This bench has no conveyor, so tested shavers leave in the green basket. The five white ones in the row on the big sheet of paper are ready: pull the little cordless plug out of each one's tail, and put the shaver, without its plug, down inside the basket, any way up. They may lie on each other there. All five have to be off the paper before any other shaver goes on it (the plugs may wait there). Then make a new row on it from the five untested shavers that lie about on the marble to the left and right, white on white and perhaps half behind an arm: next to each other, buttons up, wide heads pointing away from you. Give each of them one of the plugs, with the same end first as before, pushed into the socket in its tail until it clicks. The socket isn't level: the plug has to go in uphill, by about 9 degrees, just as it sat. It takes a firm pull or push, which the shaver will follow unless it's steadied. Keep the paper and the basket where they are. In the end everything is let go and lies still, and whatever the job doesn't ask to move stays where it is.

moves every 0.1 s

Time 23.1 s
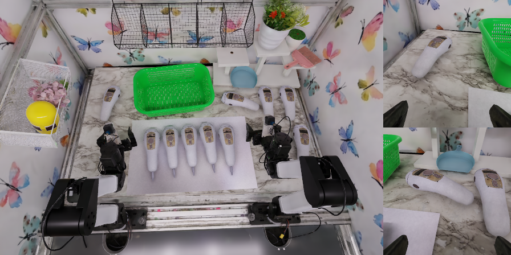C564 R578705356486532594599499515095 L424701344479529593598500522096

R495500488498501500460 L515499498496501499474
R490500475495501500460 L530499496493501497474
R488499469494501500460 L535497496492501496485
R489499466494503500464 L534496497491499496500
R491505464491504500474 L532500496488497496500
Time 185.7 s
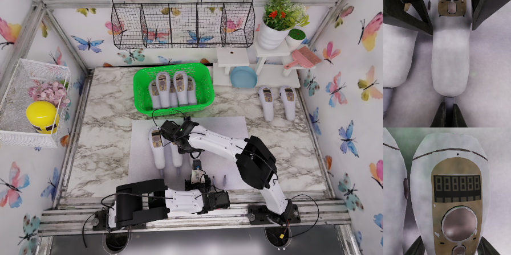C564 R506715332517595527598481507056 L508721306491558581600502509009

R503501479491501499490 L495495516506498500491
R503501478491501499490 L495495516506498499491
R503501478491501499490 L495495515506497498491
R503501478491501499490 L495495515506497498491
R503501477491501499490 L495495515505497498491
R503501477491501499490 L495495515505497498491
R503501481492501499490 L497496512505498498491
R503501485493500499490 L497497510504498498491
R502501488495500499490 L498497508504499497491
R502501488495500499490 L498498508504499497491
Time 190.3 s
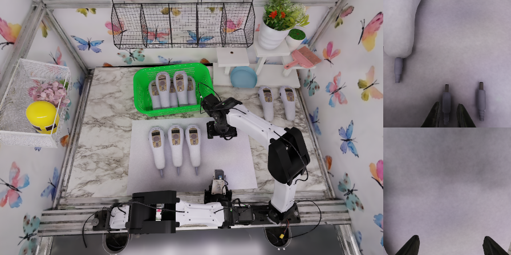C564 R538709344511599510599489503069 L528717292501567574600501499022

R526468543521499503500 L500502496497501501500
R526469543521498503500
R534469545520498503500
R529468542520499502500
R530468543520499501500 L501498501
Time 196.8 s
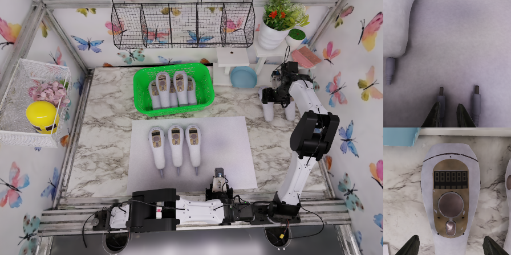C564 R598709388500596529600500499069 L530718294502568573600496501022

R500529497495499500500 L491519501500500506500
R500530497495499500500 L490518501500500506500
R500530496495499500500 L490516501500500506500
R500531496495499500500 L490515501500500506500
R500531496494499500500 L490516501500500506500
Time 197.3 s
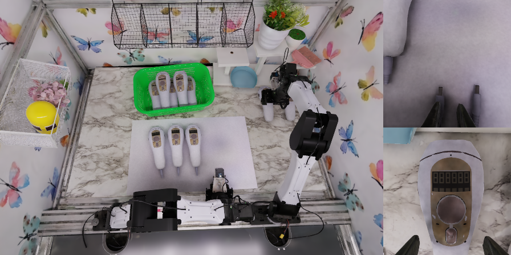C564 R598712389500596529600501499069 L530719294502568573600496501022

R500529495494499500492 L490515501500500506493
R500526495495499500492 L490514501500500505493
R500522496496499500495 L493511500499500504500
R500521496496499500500 L495510499498500503500
R500521495496499500500 L498507498
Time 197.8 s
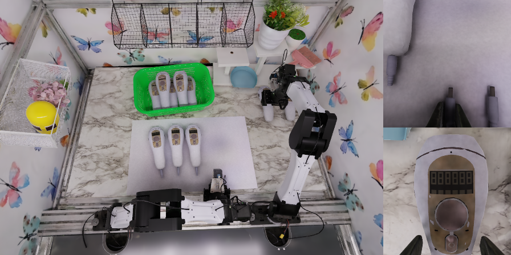C564 R598714389500596527600501499062 L527722295498567574600501501015

R500520495496499500500 L501500498
R499515496497499500460 L501501498498500500484
R500506499499499500460 L501501498498500500484
R500501501500499500460 L500500498498500500491
R500501501500499500460 L499500498498500500491
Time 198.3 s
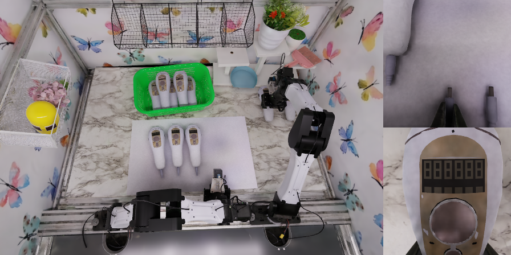C564 R598719387499597524600501500053 L528722295499567574600501501009

R500501501500499500460 L500500498498500500491
L499500498
hold
hold
hold
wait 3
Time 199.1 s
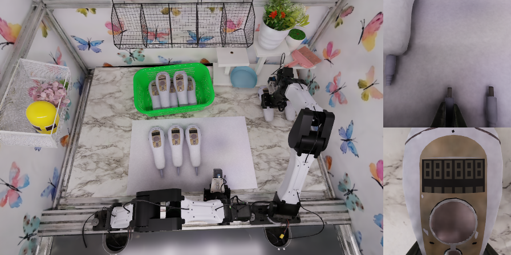C564 R598719387499597524600501501053 L528722295499567574600501501009

hold
hold
hold
hold
R500482505503501499490
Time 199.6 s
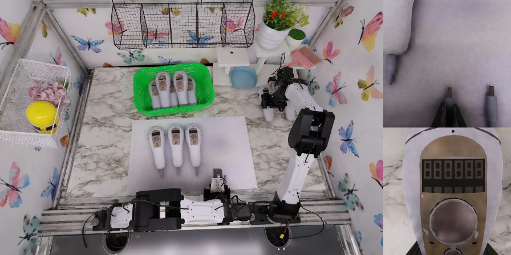C564 R598719388499597524600501501053 L527722295499568573600501501009

R501463510507501499490
R500452511509501499490
R499441512511501499490
R492444504510501499490
R484447495509501500490
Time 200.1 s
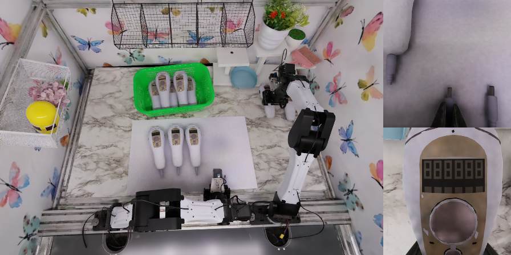C564 R599714389499597525600500501053 L527722294499568573600501501009

R474453484508501500490
R463455477508501500490
R458458476509502501490
R471459489510503501490
R474463491511504501490
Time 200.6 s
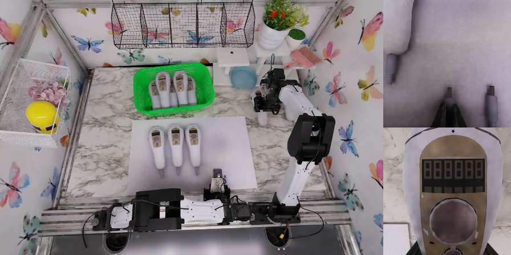C564 R586712379498598522600501504053 L527722294499568573600501501009

R473466489511505501490
R469470480510505501490
R472467486510504501490
R470466489511504501490
R471467489512505501490
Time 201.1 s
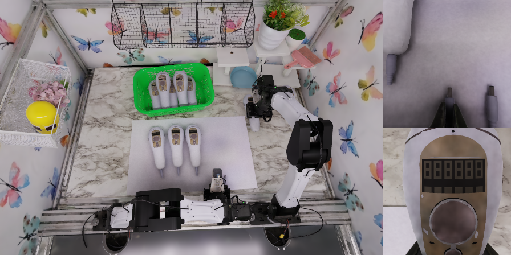C564 R576713370499598521600501504053 L527722294499568573600501501009

R468469482511506501490
R473469487510505502490
R472469488510505502490
R472470487511505502490
R468472479510506502490
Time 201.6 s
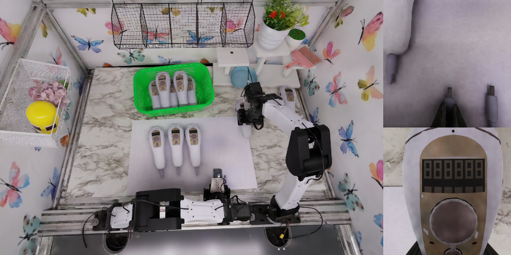C564 R566713362499598521600500503053 L527722294499568573600501501009

R473471484509505502490
R472471486509505503490
R473472485509506503490
R470474478509506502490
R474473482509505502490
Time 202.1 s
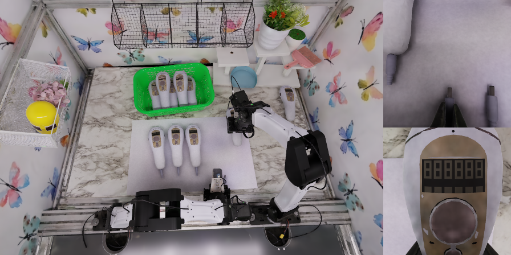C564 R552713351499598521600500504053 L527722294499568573600501501009

R473473483509505503490
R474473483509507503490
R471474478508507503490
R476474482508506503490
R476475481507506503490
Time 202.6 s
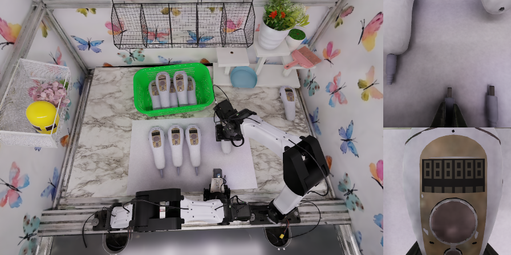C564 R540712342498598522600501504053 L527722294499568573600501501009

R477477479507507503490
R473478475507507502490
R472484472506506502490
R477487476505506502490
R488488484505507502490
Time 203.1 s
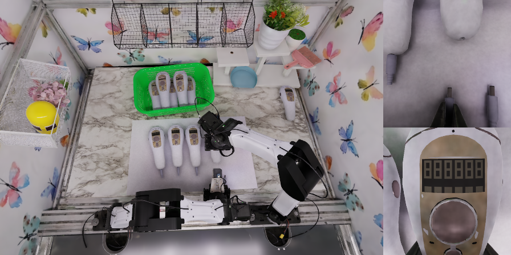C564 R529713332499598522600501504053 L527722294499568573600501501009

R496493492505507502490
R500498495505507501490
R501501497505505501490
R499500499505504501490
R498496501505504501490
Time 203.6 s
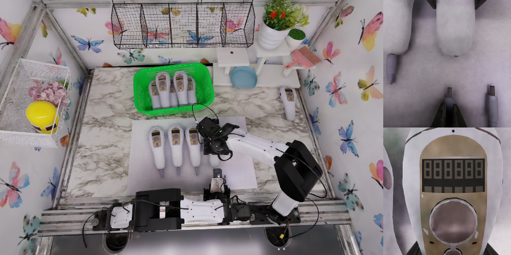C564 R528717329500598521600500500053 L527722294499568573600501501009

R499496502505503501490
R500496502505503501490
R501498501505503501490
R502501500504503500490
R502503499503503500490
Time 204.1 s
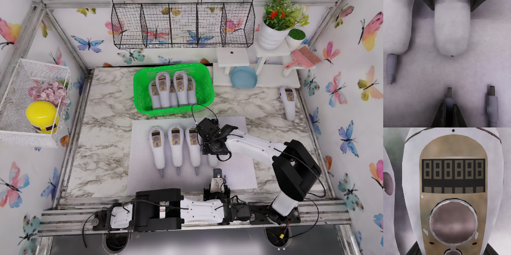C564 R527718330499597523600501500053 L527722294499568573600501501009

R503502498502503500490
R503501497502503500490
R503501497502503500490
R503501497502503500490
R503501497502503500490
R503501497502503500490
R503501497502503500490
R503501497502503500490
R503501497502503500490
R503501497502503500490
R503501497502503500490
R503501497502503500490
R503501497502503500490
R502501498501502500490 L502499507504500500491
R501501499501501500490 L502498512506500500491
R500501499 L503497515508501500491
R500501500500500500490 L503496518510501500491
L504496517509500499491
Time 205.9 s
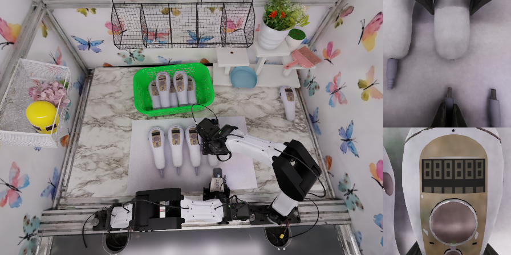C564 R527718330499597523600501500053 L527722296499566575600502500009

L504495517509500499491
R499501499 L505495517509500499491
R499501499 L506494517510500499491
R499501499 L506493518511500498491
R499501499 L507493517512500498491
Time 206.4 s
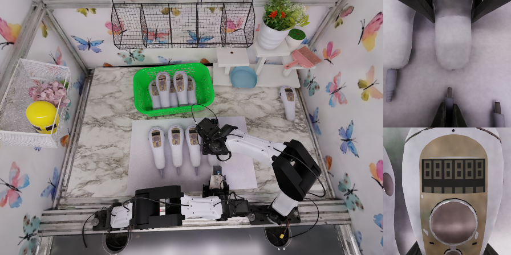C564 R527718330499597523600501500053 L526722299498564577600503500009

R499501499 L507493514511500498491
R499501499 L507493512509500498491
R499501499 L507494511509499498491
R499501499 L506494510509499498491
R499501499 L506493510508499498491
